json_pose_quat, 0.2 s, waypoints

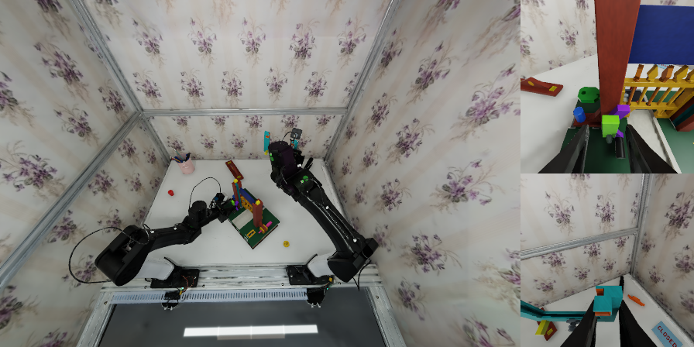R 364 -210 452, 91 -38 -18, -40 -92 -7, 21. L 305 70 130, 63 -72 -28, -75 -66 2, 42. Camera -128 -71 883, 65 -1 -76, -2 -100 0
{"right": {"position": [0.364, -0.210, 0.452], "rotation": [0.103, 0.747, -0.178, 0.632], "gripper": 0.021}, "left": {"position": [0.305, 0.070, 0.130], "rotation": [0.254, 0.732, -0.325, 0.542], "gripper": 0.042}}

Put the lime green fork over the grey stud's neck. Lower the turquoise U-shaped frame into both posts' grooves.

{"right": {"position": [0.364, -0.211, 0.452], "rotation": [0.103, 0.748, -0.178, 0.631], "gripper": 0.000}, "left": {"position": [0.287, 0.091, 0.147], "rotation": [0.251, 0.723, -0.331, 0.552], "gripper": 0.052}}
